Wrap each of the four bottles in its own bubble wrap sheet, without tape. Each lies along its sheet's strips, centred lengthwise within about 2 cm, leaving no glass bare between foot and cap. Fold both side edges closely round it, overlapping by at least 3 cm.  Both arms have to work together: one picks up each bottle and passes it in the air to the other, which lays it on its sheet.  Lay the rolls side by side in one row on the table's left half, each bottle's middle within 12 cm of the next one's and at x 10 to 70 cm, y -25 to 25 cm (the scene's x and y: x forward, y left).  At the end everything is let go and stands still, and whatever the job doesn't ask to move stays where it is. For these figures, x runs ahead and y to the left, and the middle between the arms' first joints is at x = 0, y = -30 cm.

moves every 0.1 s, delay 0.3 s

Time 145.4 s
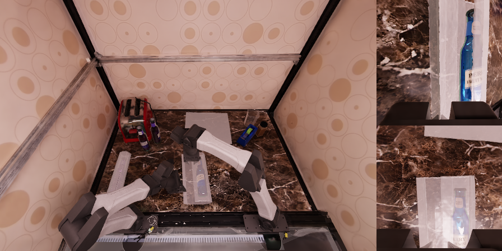C550 R507689340501597525600498503016 L499713313560575527577437504003

R521502502502499504494
R510513498501498503500
R502522496
R495522496
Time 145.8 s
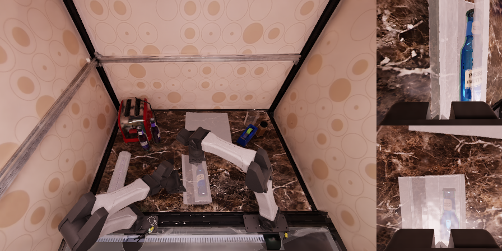C550 R514694340503597524600497502000 L499713313560575527577437504003

R491520496
R491523495
R492528494497500498500
R498527495497501499500
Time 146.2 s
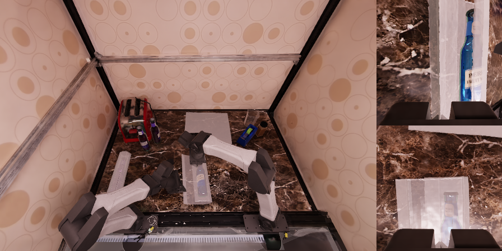C550 R513700341500596527600499503000 L499713313560575527577437504003

R502525495
R508523495498501499500
R511523495497501499500
R515519495497501498500
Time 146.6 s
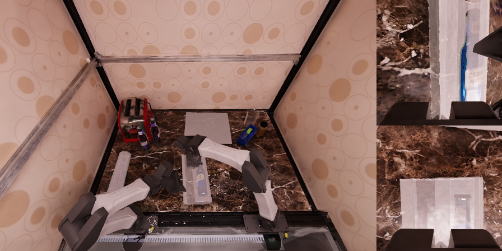C550 R510706341499596526600500504000 L499713313560575527577437504003

R516514496497501499500
R512508497
R510504497
R509501498
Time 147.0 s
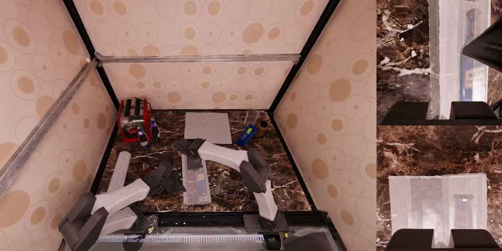C550 R511712340500597526600499504000 L499713313560575527577437504003

R509500499
R502495498
R495490498
R492476499
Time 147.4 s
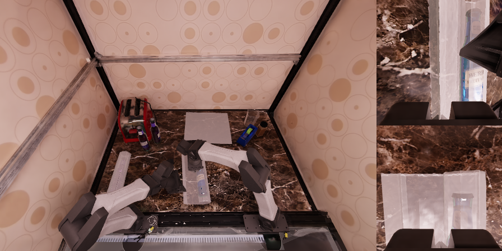C550 R512713339501597525600498504000 L499713313560575527577437504003

R489465501
R492460502
R496460501
R505461502
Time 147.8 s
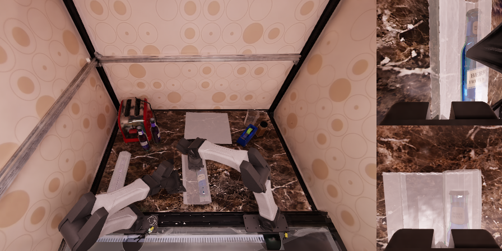C550 R512709339503597524600496504000 L499713313560575527577437504003

R511460503501501504500
R508468502502500504500
R503473504503500506500
R498479504503499506500
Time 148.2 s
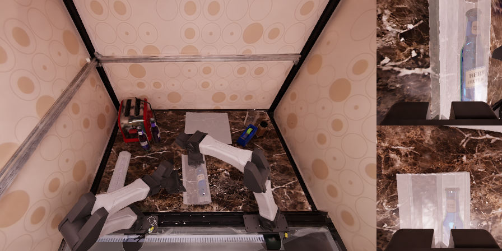C550 R513699338505597522600494504000 L499713313560575527577437504003

R499483502502499504500
R499484502502499504500
R499485503502499504500
R499487502502500504500
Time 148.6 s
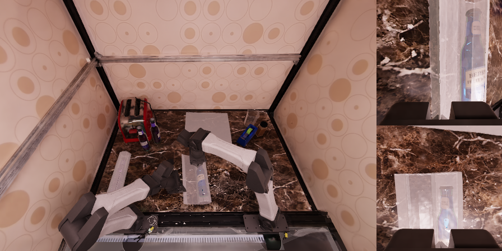C550 R515695339504597523600495503000 L499713313560575527577437504003

R499490502501500503500
R499495501
hold
R501502499
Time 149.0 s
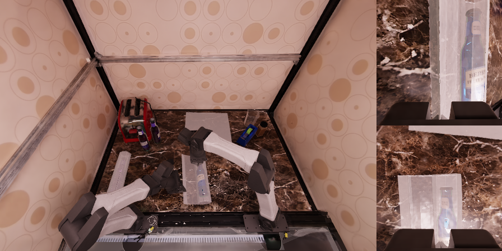C550 R515692339502597524600497504000 L499713313560575527577437504003

R501502499
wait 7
R515498499
R530494499
R541491500
R528491502
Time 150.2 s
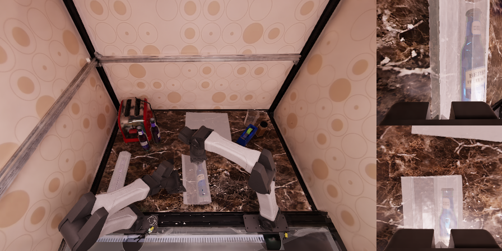C550 R515691339501597524600498504000 L499713313560575527577437504003

R527492498
R531495494
R539494492
R527494497
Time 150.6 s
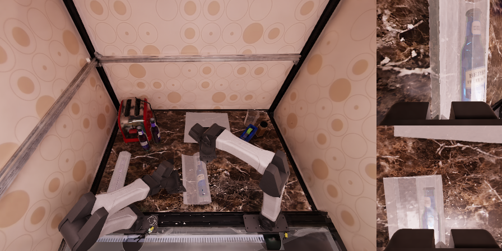C550 R526687340501597524600499502000 L499713313560575527577437504003

R527493496 L501497500500499506497
R531495493 L503495500500499511497
R539494491 L506491502500500514497
R528496493 L507490505501499508497
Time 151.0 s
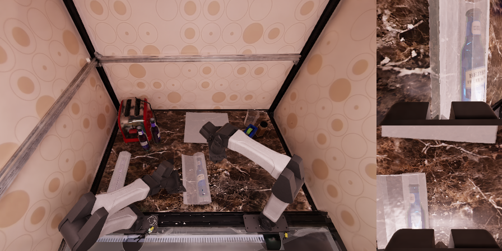C550 R537684338500597525600499502000 L499713313560576527578437504003

R528497493501497499514 L511486508503499507497
R532499493501497499510 L512484508503499510497
R538498494502498499508 L514482509503499511497
R539496496504498499506 L517481509503499511497
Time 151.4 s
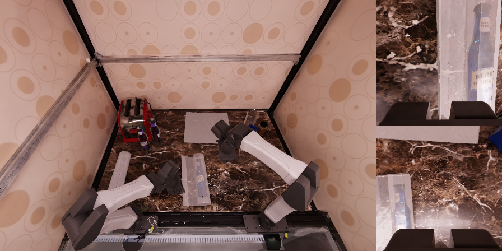C550 R547680337500597526600500502001 L498713311548584524586450505003

R539497495504497499513 L519480509503498511497
R537499496503497499500 L520480509503498510497
R538499496503496499508 L522480509503498510497
R538499496503496499510 L522480508503498510497
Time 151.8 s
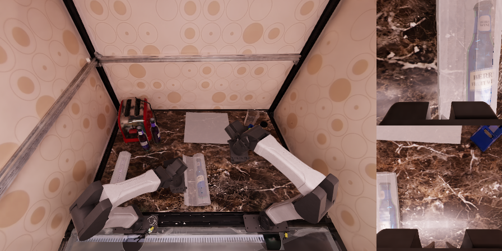C550 R560678335500596529600500501019 L500711312533591523594465504003

R536499496502496499505 L523481508504499509497
R536499496502495499509 L524483508504499508497
R538499496502495499509 L525486508504498509497
R536500495502494499505 L524488508504498508497
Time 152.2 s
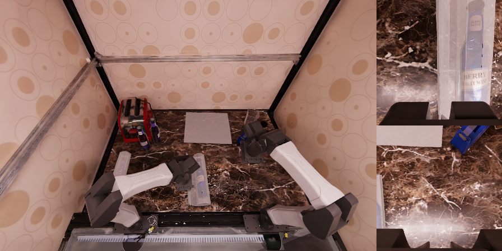C550 R574675333500594534600500499031 L504707312519596522598480504003

R536500495502494499509 L524490508504498506497
R536500495502493499510 L522491508504498504497
R535500496501493499505 L521491508504498503497
R520503497500493499500 L521493507504498502497
